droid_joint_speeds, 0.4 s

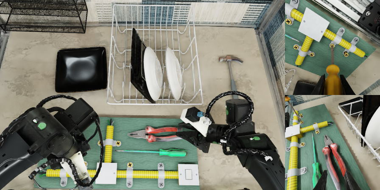R joints 7 61 34 -28 -50 -43, 229 -152 144, 28 80 -54, 92 -38 -9, 30. L joints -44 76 73 -87 0 106, 150 164 187, -1 0 -100, -50 87 0, 24. Camera 14 -6 881, 42 -3 -91, -3 -100 2

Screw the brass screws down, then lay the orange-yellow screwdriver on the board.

[0.00, 0.00, 0.00, 0.00, 0.00, 0.00, 0.68, 0.01, -0.33, 0.02, -0.03, 0.01, -0.15, 1.00]
